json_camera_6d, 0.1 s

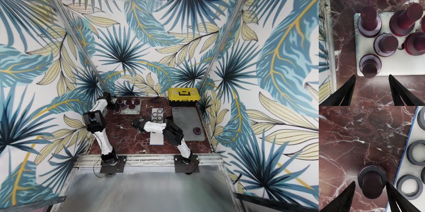R -156 234 891, -12 28 95, 96 -20 18, 65. L -480 25 990, -1 30 96, 100 1 1, 69. Camera 888, 2 -62 -79
{"right": {"position": [-0.156, 0.234, 0.891], "rotation": [-0.241, -0.939, 0.245, 0.963, -0.201, 0.179], "gripper": 0.065}, "left": {"position": [-0.480, 0.025, 0.990], "rotation": [0.012, -0.955, 0.296, 1.000, 0.015, 0.006], "gripper": 0.069}}

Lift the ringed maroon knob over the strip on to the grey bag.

{"right": {"position": [-0.156, 0.234, 0.891], "rotation": [-0.242, -0.939, 0.245, 0.963, -0.201, 0.180], "gripper": 0.064}, "left": {"position": [-0.487, 0.019, 0.992], "rotation": [0.014, -0.961, 0.276, 1.000, 0.014, -0.001], "gripper": 0.071}}
